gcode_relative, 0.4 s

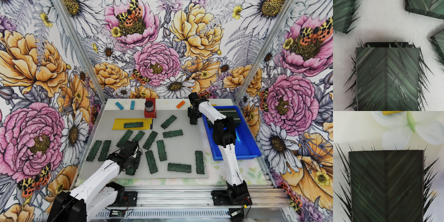R 542 -165 38, 36 -4 -93, -11 -99 0, 38. L 188 238 38, 34 -8 -94, -21 -98 0, 38. Camera -134 51 885, 65 -1 -76, -1 -100 0

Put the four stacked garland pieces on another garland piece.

T1 G91 G1 X0.2 Y1.2 Z25.3 A0.0 B0.7 C-0.3 S26.6
T2 G91 G1 X1.4 Y0.9 Z25.8 A-0.2 B-0.5 C1.2 S26.8
